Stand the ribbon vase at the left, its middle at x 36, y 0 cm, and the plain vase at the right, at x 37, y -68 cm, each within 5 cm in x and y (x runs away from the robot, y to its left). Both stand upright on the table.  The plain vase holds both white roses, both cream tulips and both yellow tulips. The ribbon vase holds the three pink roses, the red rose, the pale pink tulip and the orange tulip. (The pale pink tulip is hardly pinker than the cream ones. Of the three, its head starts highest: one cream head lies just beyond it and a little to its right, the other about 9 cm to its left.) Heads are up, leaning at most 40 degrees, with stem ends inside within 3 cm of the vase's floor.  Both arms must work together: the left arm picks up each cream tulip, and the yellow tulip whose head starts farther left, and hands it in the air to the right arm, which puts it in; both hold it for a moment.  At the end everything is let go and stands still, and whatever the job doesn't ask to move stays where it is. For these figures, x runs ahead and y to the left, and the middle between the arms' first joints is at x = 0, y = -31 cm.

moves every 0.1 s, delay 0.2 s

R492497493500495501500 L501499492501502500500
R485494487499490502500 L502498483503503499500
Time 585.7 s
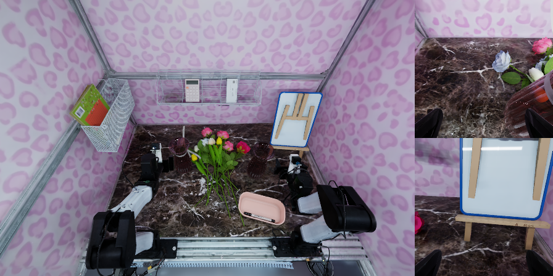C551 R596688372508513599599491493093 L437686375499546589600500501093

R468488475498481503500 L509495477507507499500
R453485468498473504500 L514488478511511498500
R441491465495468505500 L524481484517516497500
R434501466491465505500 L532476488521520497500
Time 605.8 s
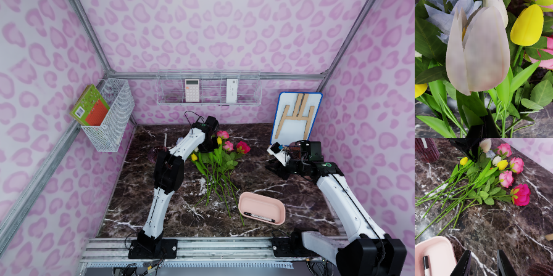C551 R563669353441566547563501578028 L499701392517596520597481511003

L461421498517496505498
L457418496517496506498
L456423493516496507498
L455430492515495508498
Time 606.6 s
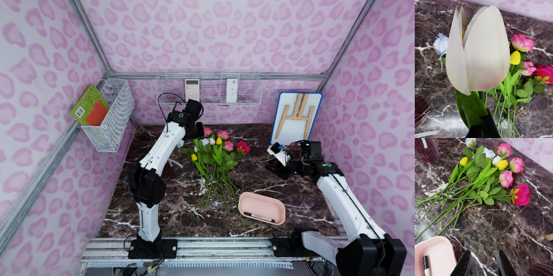C551 R563669353441566547563501578028 L477658390508586551598483513003

L450422492522494509498
L449425492523494509498
L447426493525493510498
L446425494528493510498
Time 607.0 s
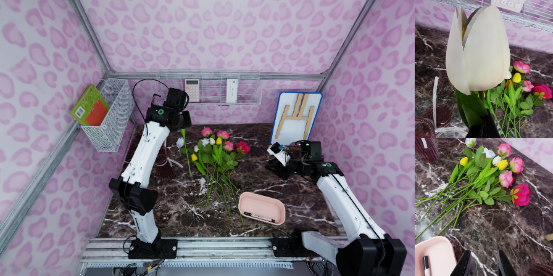C551 R563669353441566547563501578028 L462634388499573568598486516003

L445427497533493511498
L445432497536493511498
L449442500537493511498
L453445504539494511498
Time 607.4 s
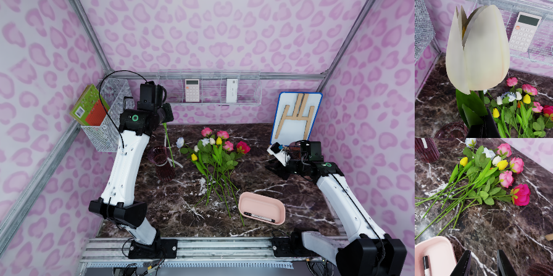C551 R563669353441566547563501578028 L444616383487553584597491521003

L465453507535496509498
L475458508531498508498
L489463508523500505498
L498469507517501504498
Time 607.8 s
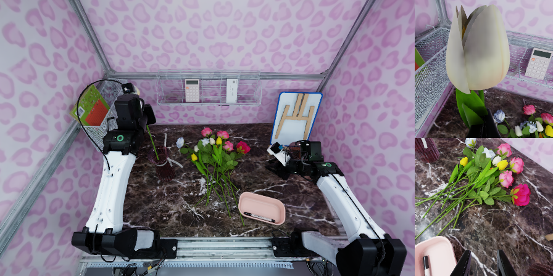C551 R563669353441566547563501578028 L429609382476528593596494526003

L502474505512502502498
L503481503509502501498
L503486502507502501498
L502488501506501500498
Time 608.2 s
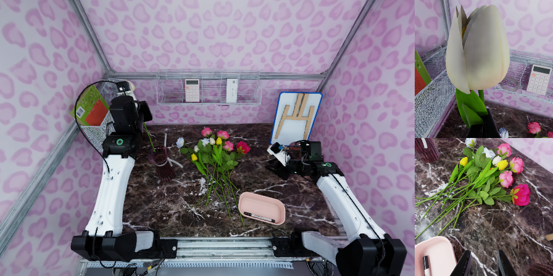C551 R563669353441566547563501578028 L428604383476518595596494526003

L502490500505501500498
L501492500503501500498
L501496500
hold
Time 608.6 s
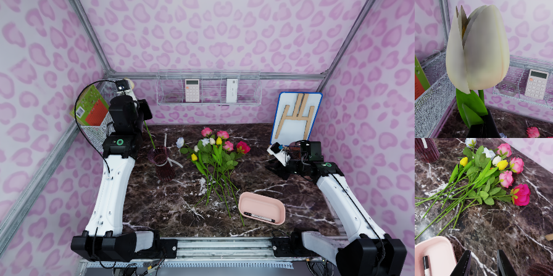C551 R563669353441566547563501578028 L428602384477513596597493524003

hold
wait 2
L501513498
L502526496
L503542493
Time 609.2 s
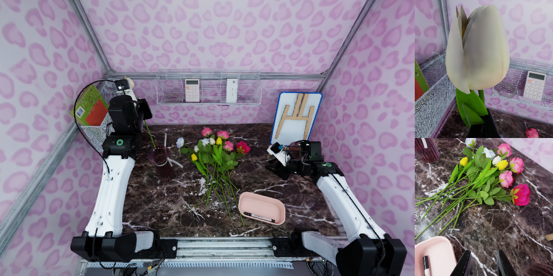C551 R563669353441566547563501578028 L428602384477513597597493524003

L505547491
L505550490
L507550490504499500498
L507552490505499500498
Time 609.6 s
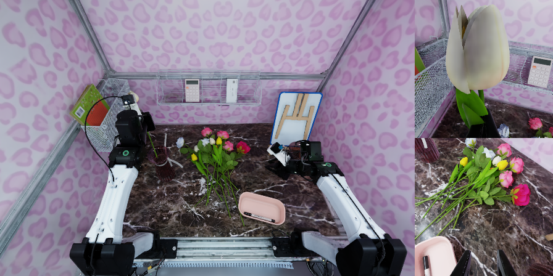C551 R563669353441566547563501578028 L429620380478518596597494523003

L506554490506498500498
L505552490507498500498
L504549491507498500498
L503534493508498499498
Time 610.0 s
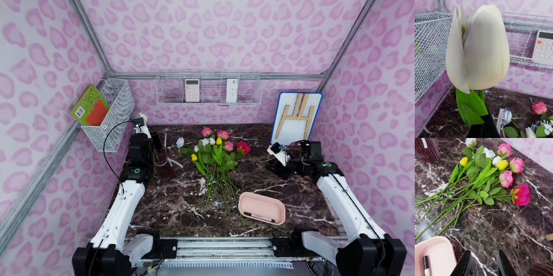C551 R563669353441566547563501578028 L432644376478519596597495523003

L502521495508498499498
L502511496508498499498
L502510497506498499498
L501506498504498499498
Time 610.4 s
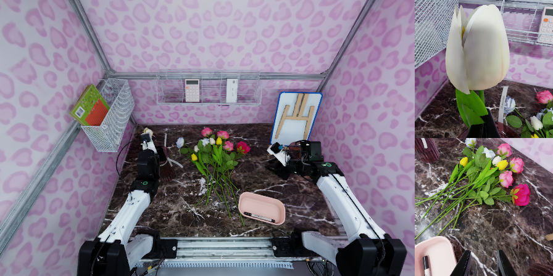C551 R563669353441566547563501578028 L433657374478517596597495523003

L500502499503498499498
hold
L500503500
L500505500
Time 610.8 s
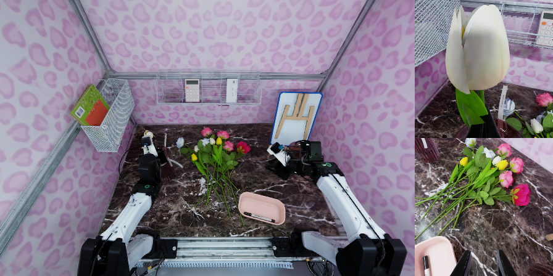C551 R563669353441566547563501578028 L433657373478512597597494523003

L501506500
L501506500
L500506500
L499504500
